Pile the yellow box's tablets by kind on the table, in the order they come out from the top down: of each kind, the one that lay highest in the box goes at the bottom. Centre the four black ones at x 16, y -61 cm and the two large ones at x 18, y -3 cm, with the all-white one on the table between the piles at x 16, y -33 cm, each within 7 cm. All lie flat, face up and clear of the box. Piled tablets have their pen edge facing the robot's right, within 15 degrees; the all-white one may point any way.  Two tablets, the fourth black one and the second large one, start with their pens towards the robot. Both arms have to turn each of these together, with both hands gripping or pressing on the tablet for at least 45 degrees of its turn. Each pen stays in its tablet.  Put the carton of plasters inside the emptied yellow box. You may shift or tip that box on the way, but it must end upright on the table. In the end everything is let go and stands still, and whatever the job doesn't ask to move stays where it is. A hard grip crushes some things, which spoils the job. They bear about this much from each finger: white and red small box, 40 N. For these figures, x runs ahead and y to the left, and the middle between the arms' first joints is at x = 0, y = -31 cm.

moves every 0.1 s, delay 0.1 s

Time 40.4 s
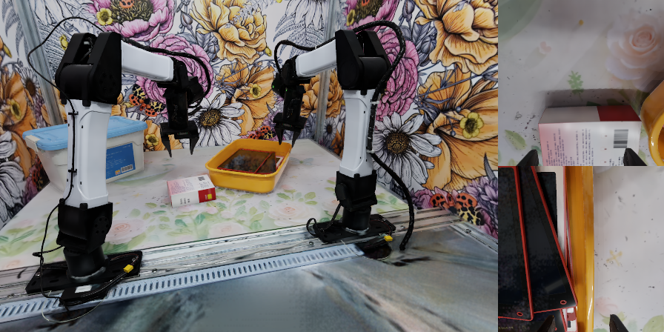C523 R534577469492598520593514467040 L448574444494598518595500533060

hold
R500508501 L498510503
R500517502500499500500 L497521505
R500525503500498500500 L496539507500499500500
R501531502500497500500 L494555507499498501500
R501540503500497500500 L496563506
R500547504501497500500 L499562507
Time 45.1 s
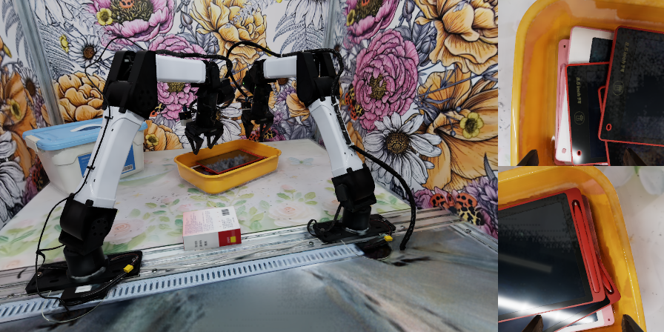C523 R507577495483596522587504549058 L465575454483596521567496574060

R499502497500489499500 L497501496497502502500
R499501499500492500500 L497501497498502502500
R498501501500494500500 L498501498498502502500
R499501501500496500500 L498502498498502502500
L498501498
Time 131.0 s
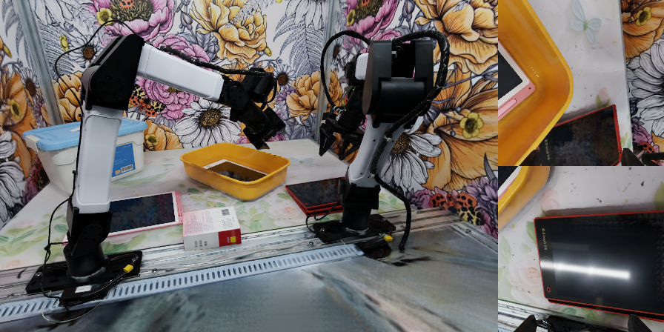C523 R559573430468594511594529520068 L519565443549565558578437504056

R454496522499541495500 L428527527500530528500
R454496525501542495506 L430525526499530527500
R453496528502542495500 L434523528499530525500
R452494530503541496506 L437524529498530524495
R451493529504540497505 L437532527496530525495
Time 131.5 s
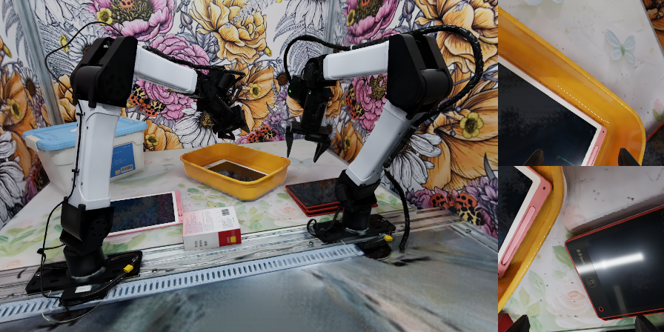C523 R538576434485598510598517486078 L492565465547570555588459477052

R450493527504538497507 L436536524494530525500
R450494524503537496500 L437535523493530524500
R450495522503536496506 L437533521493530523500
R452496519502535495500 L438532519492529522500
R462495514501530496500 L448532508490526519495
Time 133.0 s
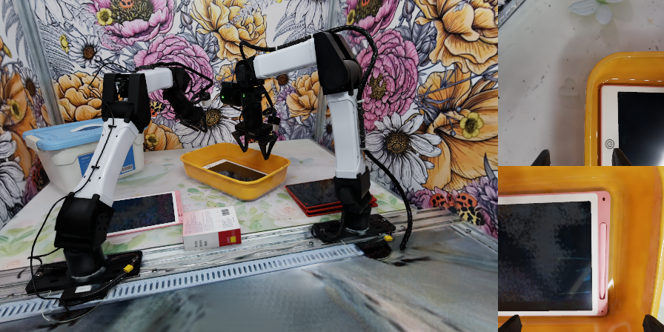C523 R506578447506599513572504431089 L455570496540582541575497434044

R500497500 L498515486491500501500
R500497500 L497508491495499501500
R500497500 L498503496
R500497500 L499501498
R500497500 L499496501
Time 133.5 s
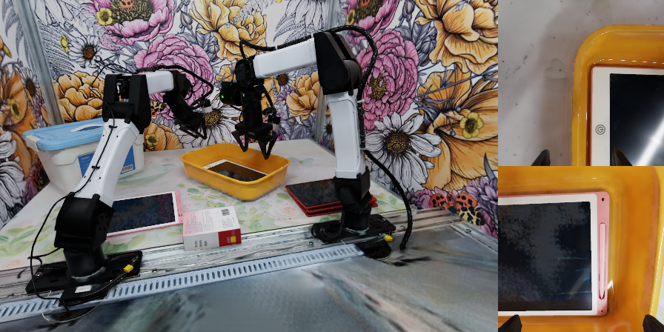C523 R506577447507599513572504431089 L455575492539586533574492433044

R500498500 L499495502
L499495502
L499495502
L499495502
L499495502
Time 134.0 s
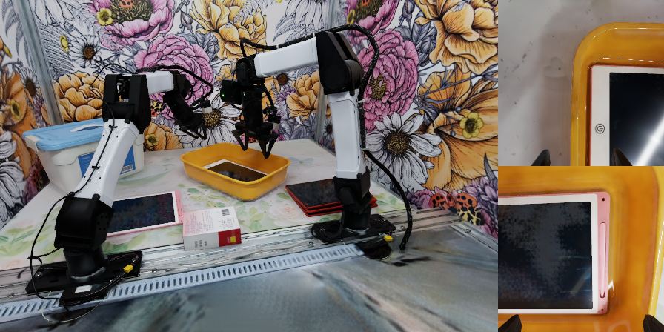C523 R506577447506599513572505431089 L455576492539586533574491433044

L499494502
L499494502
L499494502
L499494501
L499495501
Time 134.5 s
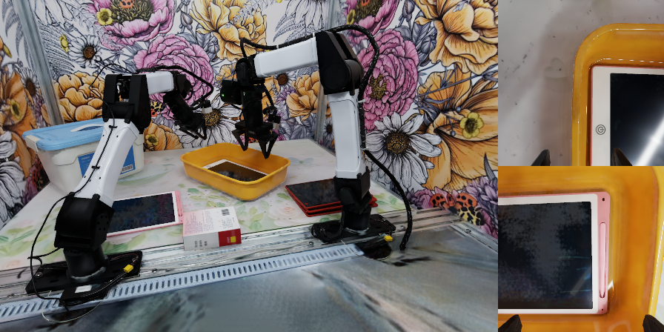C523 R506577447506599513572505431089 L454576492539586533574492434044

L500495501
L500495500
L500495500
L500495500
L500496500
L500497500
L500497500
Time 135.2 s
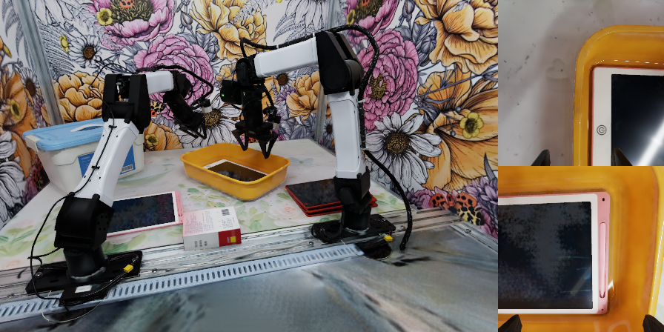C523 R506577447506599513572505431089 L454575492539586534574492434044

hold
hold
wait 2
R500514501501500498500 L500506500
R500527501501500497500 L500512501
R500539502502500495500 L500518501500501500500
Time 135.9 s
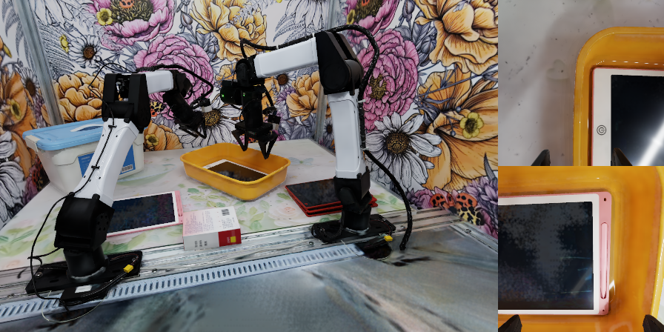C523 R507578447506599514572505431089 L454575492539585534574492434044

R498543503503500495500 L500521502
R496549505503500497500 L500522503500501500493
R496555506502501498500 L500520504501501500493
R496552505 L500519505502502500490
R495544506 L500520504501502500494
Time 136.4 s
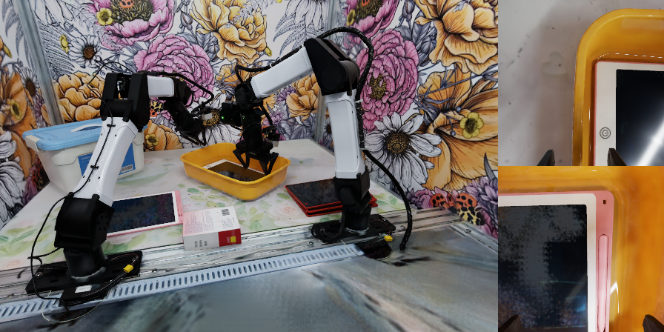C523 R508594446510598515573503432089 L454582492539586533575492434036

R494532506503501501500 L499517503501502500491
R495525506503501501500 L499515503501502500494
R493518508504501503500 L499514502501501500480
R490514510506501505500 L499512501501501500483
R489512510506501506500 L500510500500501500481
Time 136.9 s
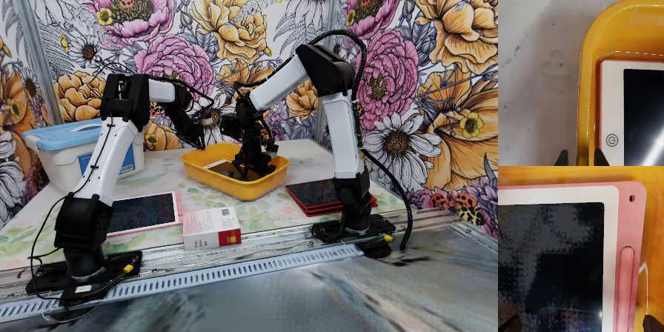C523 R506602448506598518573508432089 L454587493539586533574492434015

R489509510506501506500 L499507501501501500489
R490505509505501505500 L498509502501501500492
R489502509505501505500 L499512502501501500492
R490502509505501504500 L499512502501501500492
R490502509505501504500 L499512502
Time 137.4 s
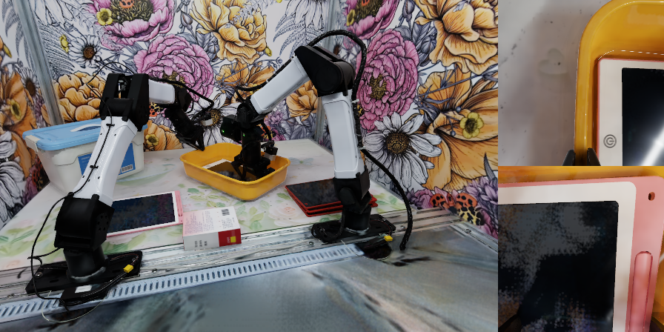C523 R504604449503598521572512432089 L454587493540585534574492434009

R490502509504501504500 L499512502
R490503509504501504500 L499512502
R490502508504501504500 L499512502
R490502508504501504500 L499512502
R491502508504501504500 L499511501
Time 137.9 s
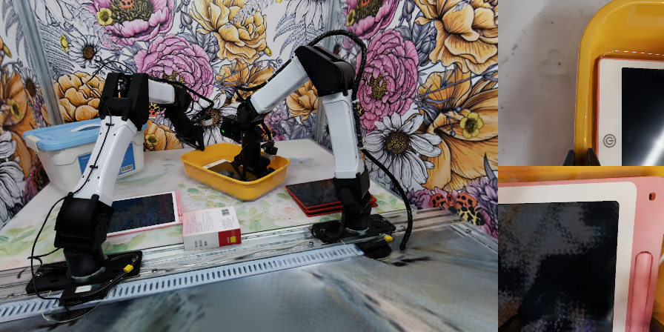C523 R504604450503598521572513432089 L454587493540585534575492434009

R491503508504501504500 L499511502
R491502508504501504500 L499511501
R491502508504501504500 L499511501
R483499514506501507500 L501511499498502500492
R474495521509501511500 L503512498497503500492
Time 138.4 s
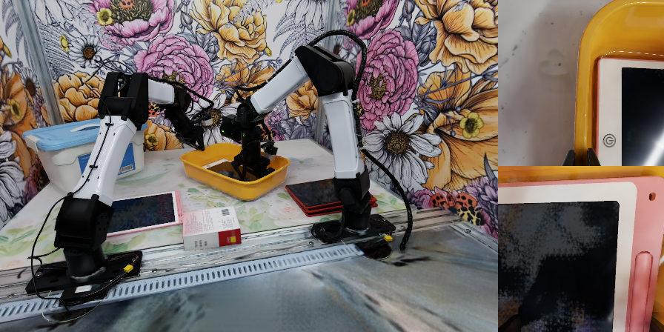C523 R504604450503598522572513432089 L454587493540585535575492434009

R467493526511501514500 L505512495496504499492
R461491530513501517500 L508512493495504498492
R461490530513501517500 L512513489494505497492
R463490528513501517500 L516514486493506496492
R468487523511501515500 L521514484492507495492
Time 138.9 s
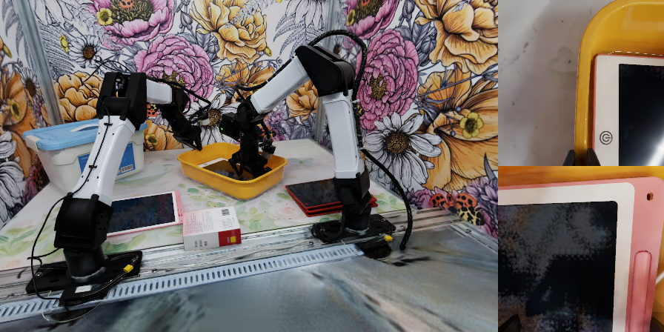C523 R501603453498596527571520433090 L452587494539585536575493434009

R473484519510501514500 L525514482491507495492
R474475517511501516495 L525514481491507494492
R476466516513501518495 L526514480490508494492
R478455513515501522489 L526514480490508494492
R479447511517500525492 L526514480490507494492
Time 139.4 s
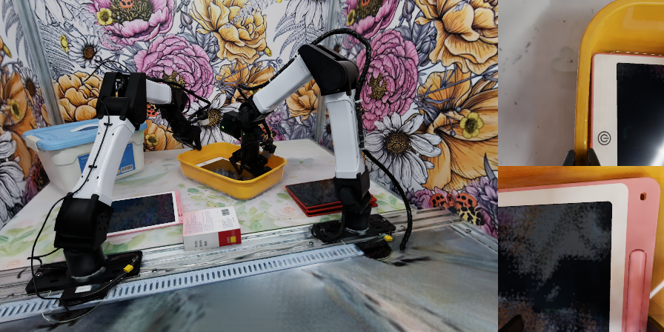C523 R501601453495595530570525433084 L451587494539585536575493434009

R482444509521500529485 L525514481491507494492
R484445507523500531489 L525514481491507495492
R486451504524500531484 L524514482491507495492
R488455503523500530489 L523514483492507495492
R491462502522499528484 L521513485492506496492
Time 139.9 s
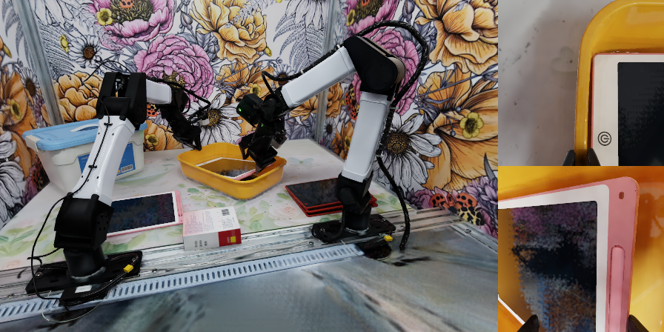C523 R503587451471582549559555442061 L451587494539585536575494434009

R493466502523499526489 L519513486493505496492
R493470502524499524484 L517513488493504496492
R493471502524499522489 L515513489493504497492
R491474505524500520486 L514512490494503497492
R490474507523500519492 L513512491494503498492
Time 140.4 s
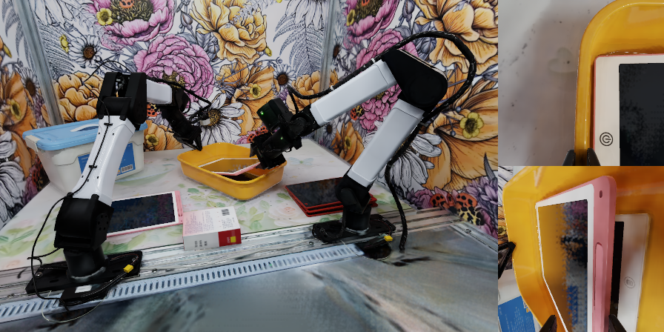C523 R505583448453560565543579457036 L452587493539585536574494433009

R487475509522501519488 L512512493495503498492
R486473511520501519491 L510512494495502498492
R486475510516500515486 L509511495496502499492
R489480508512500511490 L507511496497501499492
R493486505508500507489 L506508498497501500514
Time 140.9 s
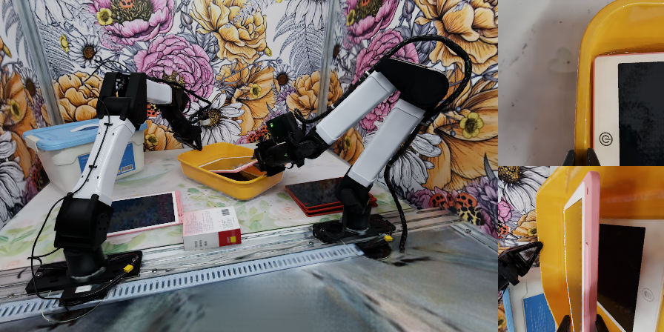C523 R505582449448542575531591471016 L452587494539585536574494433009

R495491504506500504494 L505505499498501500506
R496494502504499502491 L505502499498501500521
R496496502503499501494 L503500499498500500514
R496496502503499501495 L501492500497500500522
R498500501502499499495 L501486499497499500513
